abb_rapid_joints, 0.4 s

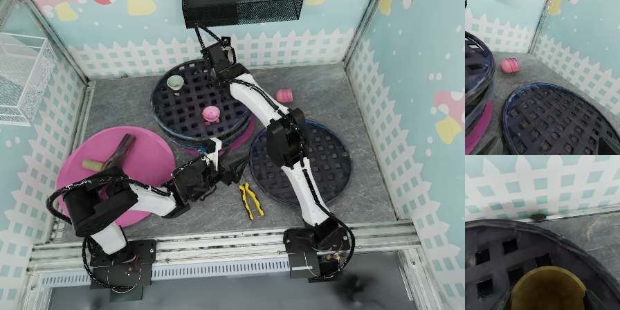R joints 31 136 130 -37 26 27, 575 -51 173, 78 -6 -63, -12 -99 -6, 59. L joints -62 100 30 67 -11 -21, 247 -68 153, 65 -76 -5, -70 -62 36, 79. Camera -139 -50 899, 46 -1 -89, -6 -100 -2
T_ROB_R: MoveAbsJ [31.2,136.4,129.8,-37.2,25.5,27.2], vmax, fine, tool0;
T_ROB_R: g_MoveTo 58.7;
T_ROB_L: MoveAbsJ [-61.6,100.2,30.4,67.4,-11.2,-21.1], vmax, fine, tool0;
T_ROB_L: g_MoveTo 78.6;

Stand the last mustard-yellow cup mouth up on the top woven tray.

T_ROB_R: MoveAbsJ [31.5,136.4,127.3,-38.1,26.5,29.0], vmax, fine, tool0;
T_ROB_R: g_MoveTo 50.3;
T_ROB_L: MoveAbsJ [-61.6,100.3,30.4,67.4,-11.2,-21.1], vmax, fine, tool0;
T_ROB_L: g_MoveTo 80.1;
